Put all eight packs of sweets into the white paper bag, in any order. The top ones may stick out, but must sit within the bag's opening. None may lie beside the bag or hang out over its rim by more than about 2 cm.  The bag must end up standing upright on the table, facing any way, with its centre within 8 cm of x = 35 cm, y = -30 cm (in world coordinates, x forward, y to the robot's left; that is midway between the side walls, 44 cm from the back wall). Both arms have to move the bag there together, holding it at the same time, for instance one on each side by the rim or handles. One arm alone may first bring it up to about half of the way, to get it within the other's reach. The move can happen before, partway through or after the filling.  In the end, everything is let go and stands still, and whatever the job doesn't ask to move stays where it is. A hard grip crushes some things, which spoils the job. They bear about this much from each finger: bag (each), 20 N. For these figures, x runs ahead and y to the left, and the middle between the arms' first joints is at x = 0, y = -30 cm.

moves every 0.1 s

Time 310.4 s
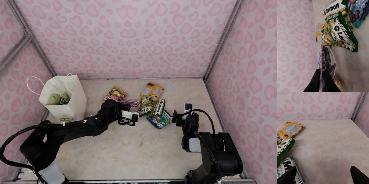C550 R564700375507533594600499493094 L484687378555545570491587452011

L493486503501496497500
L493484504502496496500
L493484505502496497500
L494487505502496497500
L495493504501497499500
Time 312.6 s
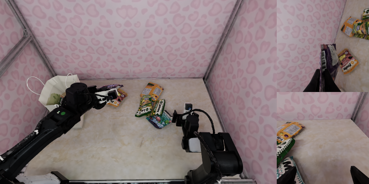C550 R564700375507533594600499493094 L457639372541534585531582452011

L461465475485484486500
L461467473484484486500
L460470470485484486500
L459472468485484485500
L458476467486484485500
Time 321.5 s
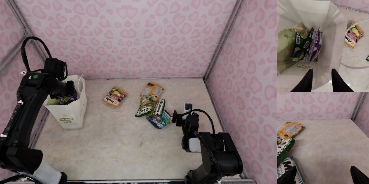C550 R564700375507533594600499493093 L413649369495586552597492522036

L533487474515484485500
L526493481513484487500
L526502487512483485500
L527507493513482484500
L522508496512484486500
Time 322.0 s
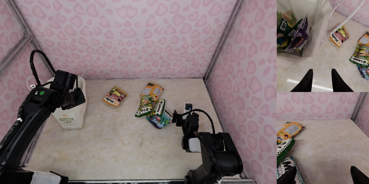C550 R564700375507533594600499493093 L427652361500580560591475533036

L523509501512484486500
L523511506514483485500
L523515506513483485500
L524518506513484484500
L523516509514483483500
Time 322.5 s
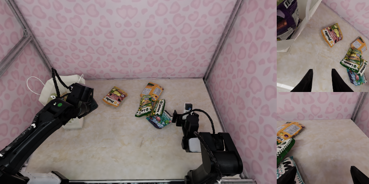C550 R564700375507533594600499493093 L438663361502575566582461542036

L522516509514483483500
L523517510515483482500
L522519512515483482500
L519519512513484483500
L517522517513484482500
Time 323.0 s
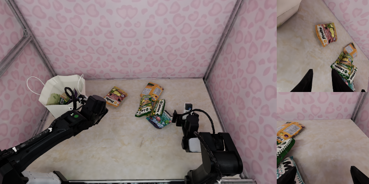C550 R564700375507533594600499493093 L449674363504567574567443548036

L516526520512484481500
L512524518511486483500
L510524521511487482500
L507523523512487480500
L505520522511488482500
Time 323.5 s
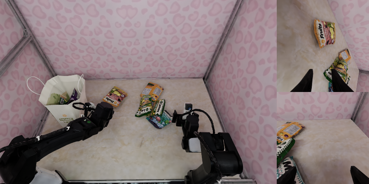C550 R564700375507533594600499493093 L455688369505560580549429551036

L501522523510488482500
L497521527511487480500
L494517524510488482500
L491519523509488482500
L491516522510490482500
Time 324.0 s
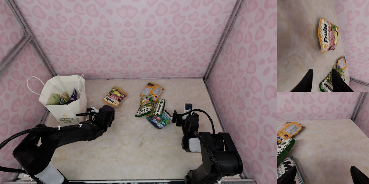C550 R564700375507533594600499493093 L454700377504554584529419550036

L490515521509491482500
L493510513507494486500
L495505511507495487500
L496503509507496488500
L493508508505496489500
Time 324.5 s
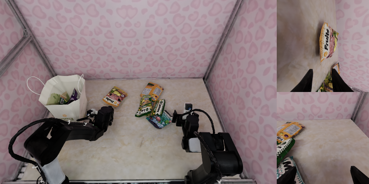C550 R564700375507533594600499493093 L452705383504547588514412546036

L491510505503496491500
L493507504503497491500
L494505504503497492500
L494507503503498493500
L493508502503498493500
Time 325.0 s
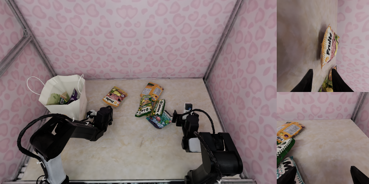C550 R564700375507533594600499493093 L451708386504544590506410544036

L493508501502498494500
L494504500502498495500
L496501499501499496500
L496501498501499496500
L496502498
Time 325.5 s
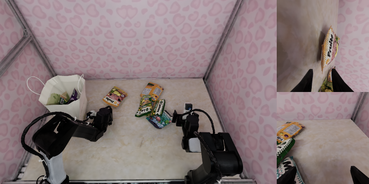C550 R564700375507533594600499493093 L450709387504543590503410543036

L496502498
L495503497
L496503497
L498502498
hold
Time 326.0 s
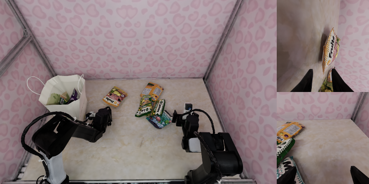C550 R564700375507533594600499493093 L449710386504543590501410543036

hold
hold
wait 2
L499503505
L499506509500501501500
L499509514
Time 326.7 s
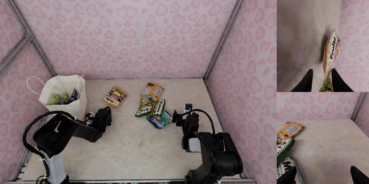C550 R564700375507533594600499493093 L448712387504544590500410544036

L500508519
L504500525502502501500
L505495527503502501500
L506494525503502501500
L505496516502502502500
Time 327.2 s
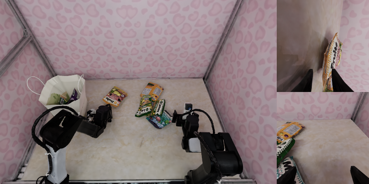C550 R564700375507533594600499493093 L448714394504543590499410543036

L504498513501502502500
L503498512500502502500
L503496514
L503497514500502502500
L503499513500502503500
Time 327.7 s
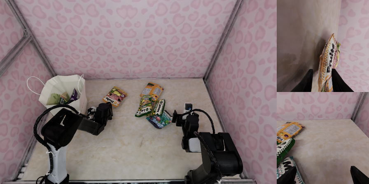C550 R564700375507533594600499493093 L449713398505542591499409542036

L502502512499502503500
L502502510499501503500
L502500507499501503500
L503500505500501503500
L502499504500501503500
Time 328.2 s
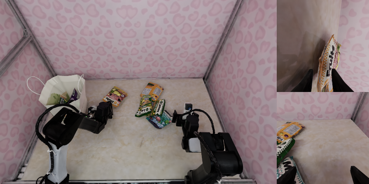C550 R564700375507533594600499493093 L449714400505543590499410543036

L502499504500501503500
L502499504500501503500
L502499503
hold
hold
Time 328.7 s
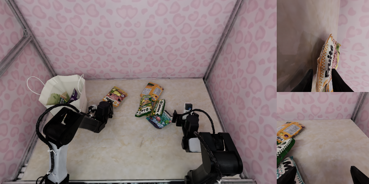C550 R564700375507533594600499493093 L449714401505543590501410543036

hold
hold
hold
L500499500500500500495
L500499500500500500495
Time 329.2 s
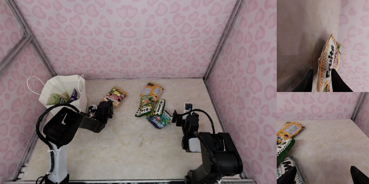C550 R564700375507533594600499493093 L449714401505543590502410543033

L500499500500500500494
L500499500500500499494
L500499500500500499494
L500499500501500499494
L500499500501500499494
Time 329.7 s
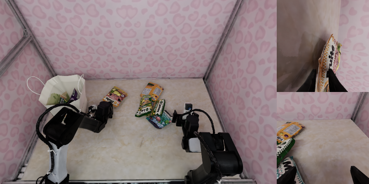C550 R564700375507533594600499493093 L449714401505543590502410543023

L500499500501500499494
L501499500501500499494
L501499500500500499494
L500499500500500499494
L500499500500500500494
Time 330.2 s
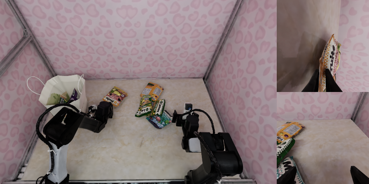C550 R564700375507533594600499493093 L449714401505543590502410543013

hold
hold
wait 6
L500487497
L500475494
L501460492
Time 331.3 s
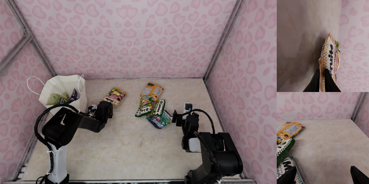C550 R564700375507533594600499493093 L449713400504545589503411545011

L501447490
L510440496504501503500
L520440500505502508500
L528441505505503514500
L528439507505504518500
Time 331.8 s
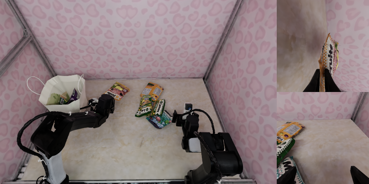C550 R564700375507533594600499493093 L456696399505544589511411544011

L514451505505502515500
L501464503504499510500
L494478500503498506500
L494483500503497503500
L496479502505498501500
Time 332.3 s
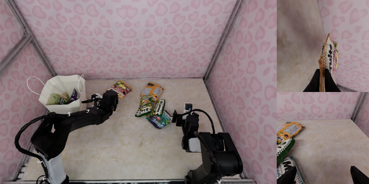C550 R564700375507533594600499493093 L459691399503546589522413544011

L498477503506498500500
L499477503506499499500
L500480503505499499500
L501486503504499499500
L501493502
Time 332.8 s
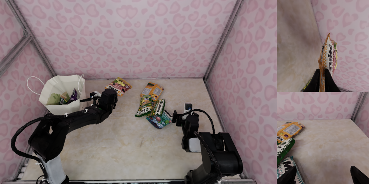C550 R564700375507533594600499493093 L458685400501542591522411540011

hold
hold
hold
hold
hold
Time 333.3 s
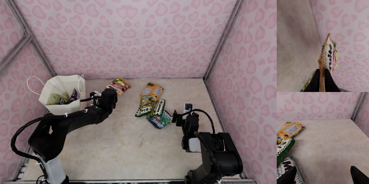C550 R564700375507533594600499493093 L458684400501541591521411540011

L501502500
L501502500
L500503500
L500503500
L500502500
L501503500
L500503500
L500502500
L500502500
L501503500
L511483503500503508500
L520463507500504515500
L525445509501506522500
L526442507500506527500
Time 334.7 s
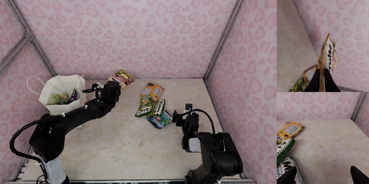C550 R564700375507533594600499493093 L465667404502534594530410532011

L511453503496505531500
L497462501492503534500
L480467499490502533500
L469467498489502532500
L457470497489502529500
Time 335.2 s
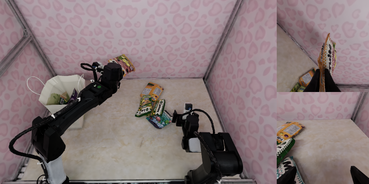C550 R564700375507533594600499493093 L466640405498532595557422528011

L448469497489502527500
L443470495490502524500
L443466492491504521500
L442465491492505520500
L442463491493506518500
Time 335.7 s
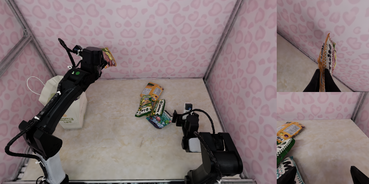C550 R564700375507533594600499493093 L443625407488536592574441533011

L447468490494506516500
L453476489494506515500
L460485489493506514500
L475493491493506511500
L474494487493506510500
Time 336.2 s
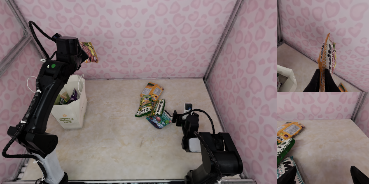C550 R564700375507533594600499493093 L424615406484537591582454533011

L471496484491506511500
L463496481490506512500
L471493482493505509500
L474497476491506509500
L477502470488507509500
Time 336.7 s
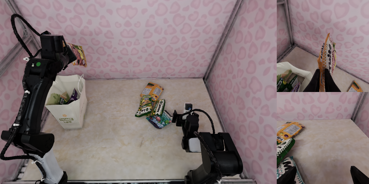C550 R564700375507533594600499493093 L411614402481544588588468535011

L473504465486507510500
L470506460485506511500
L472509457484507511500
L478511460484507510500
L479517460482508510500
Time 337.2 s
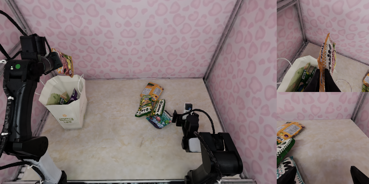C550 R564700375507533594600499493093 L398615389478554581593485535011

L478524461479508510500
L482524466480507508500
L480529468479507507500
L479531469478508507500
L482527473481507505500
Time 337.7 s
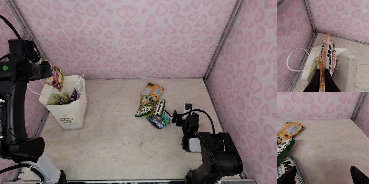C550 R564700375507533594600499493093 L388622379475568569595503531011

L486534484481506503500
L490542494481506500500
L491547501481506498500
L489555506480505497500
L490559508479504497500
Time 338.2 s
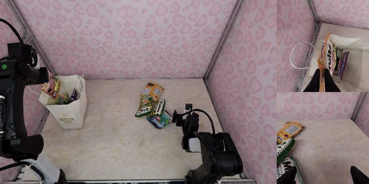C550 R564700375507533594600499493093 L382632378475577558596511526011

L494551505482504497500
L494545503485503495500
L494539501487503494500
L494536501488502494500
L496533501489502494500
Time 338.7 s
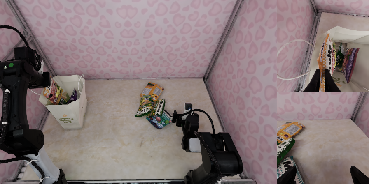C550 R564700375507533594600499493093 L379643380478584549597512523011

L498532501489502494500
L499530499490502493500
L498528498491502493500
L498526497491502493500
L499526497491502493500
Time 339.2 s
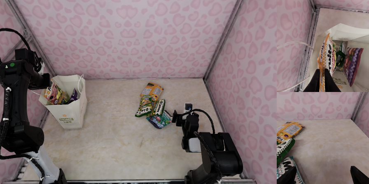C550 R564700375507533594600499493093 L377648381481587546597510521011

L500527498491502493500
L500526498491502493500
L501525497491502493500
L502524496491501494500
L503523495490501494500
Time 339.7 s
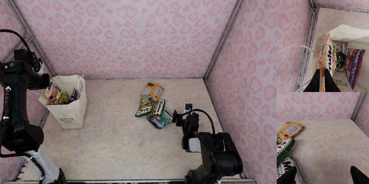C550 R564700375507533594600499493093 L376649383483587546597508521011

L504523494490501494500
L504523494490501494500
L505522492490501494500
L505521492491501494500
L506520491491501495500
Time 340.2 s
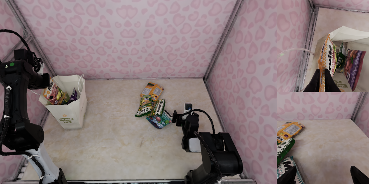C550 R564700375507533594600499493093 L375650384484587546598507520011

L505518491491501496500
L506517491492501496500
L506517490492501496500
L505517490492500496500
L505516490492500496500
L506516489491500497500
L506516489491500497500
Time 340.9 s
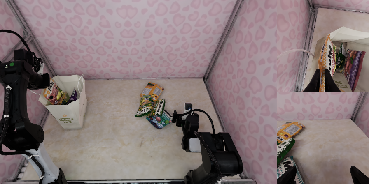C550 R564700375507533594600499493093 L375650384485587546598506520011

L503509494495500499516
L501502499499499501516
L500500500500499501509
L499493502503499502500
L499491502504499503500
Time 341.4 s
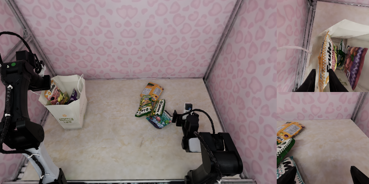C550 R564700375507533594600499493093 L376653383487590541598505519026

L499491502504499503500
L499491502504499503500
L499490503504499503500
L498490502504499503500
L498490501504499502500
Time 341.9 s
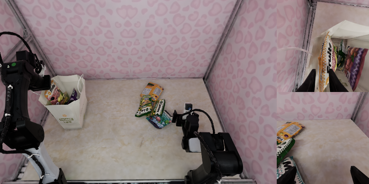C550 R564700375507533594600499493093 L375653383486590542598506519026

L497491500503499502500
L498492499
L499493498
L500494498
L500495499
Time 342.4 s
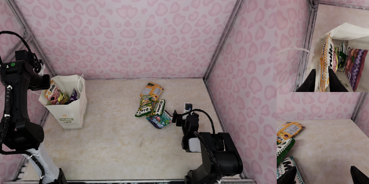C550 R564700375507533594600499493093 L375652383485589543598507520026

L500497500
hold
hold
hold
hold
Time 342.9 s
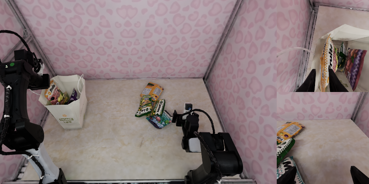C550 R564700375507533594600499493093 L375651383484588544598507520026

L500502500
L501502500
L501502500
R486496503500498505462 L506492496502499502520
R471492506499495511462 L510482493504499504520
R466489508499494513481 L512477491505499505511
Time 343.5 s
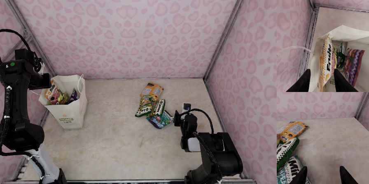C550 R559700375502534594600503496056 L377648383483587546597508521045

R463484509500494516500 L514467487508499505500
R463484508499495517500 L513463485510498504500
R463486507498495517500 L512463486510497503500
R462484506497495518500 L508464486512498501500
R461482506497495518500 L504465486514499500500
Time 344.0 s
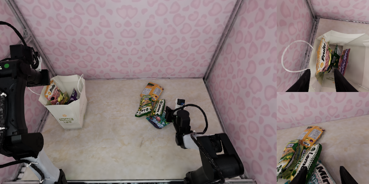C550 R544694379489534594598522504056 L382634378479579557597509523045

R462483505497495517500 L501470487514500499500
R460482504496494518500 L496478492515503499500
R460481503496494518500 L488487498516504498500
R461480503496494517500 L484493503515505498500
R460478502496494518500 L484493506517508500500
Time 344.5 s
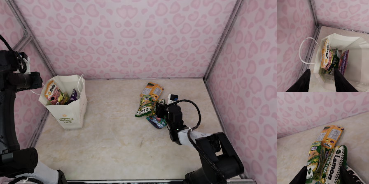C550 R528689381475533591591541510056 L378628371480570568597503525045

R459477502496494518500 L486490507520510501500
R459477501496494517500 L487490505520511502500
R459477501495494517500 L488487505522511503500
R459478500494494517500 L488487507523512504500
R459480500494494517500 L488490506523512504500
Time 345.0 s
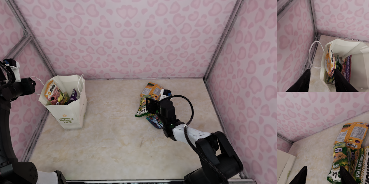C550 R512679382461529588579559516056 L371630368484556582598497521045

R459482500493494516500 L488491507522512504500
R458484500492494516500 L490492507522512505500
R459484499492494516500 L491493507522512505500
R458482498492494516500 L492495506521512506500
R459482498492494516500 L491495506521512506500
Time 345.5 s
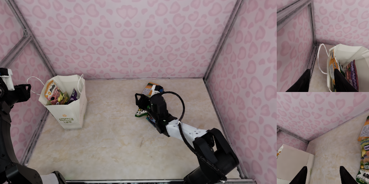C550 R496670382449524583564575517056 L364633368490539592599493514045

R459481499492494515500 L492496506520511507500
R459481498492493515500 L497493505516510507500
R458480497492493515500 L502488504512508506500
R458480496492493515500 L505485503509506505500
R458479496492493515500 L504489502506505504500
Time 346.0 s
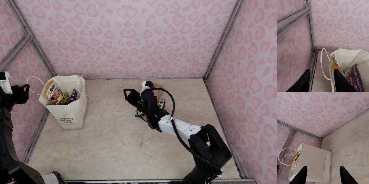C550 R479661381438518577547587517056 L362633370495526596600495507045

R459479496492493515500 L503494501504504503500
R459479496492494515500 L502497500503503503500
R459479496492493515500 L501499500502502502500
R458479495491493515500
R459479496491493515500
